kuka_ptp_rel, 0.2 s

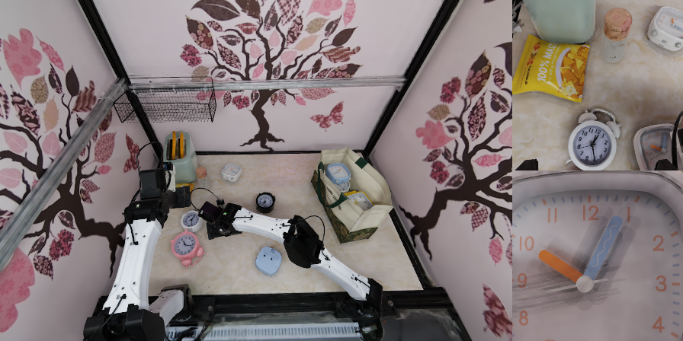R joints 63 151 134 -56 10 49, 282 194 21, 27 18 -94, 23 -96 -12, 88. L joints 7 65 63 -45 2 2, 317 333 250, 69 4 -72, 6 -100 0, 70. Camera -116 60 891, 64 -1 -77, -2 -100 -1

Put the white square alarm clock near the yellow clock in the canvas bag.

R: PTP_REL {A1 0.03, A2 -0.23, A3 -0.20, A4 0.22, A5 0.00, A6 -0.02}
R: GRIP(88.0)
L: GRIP(70.2)
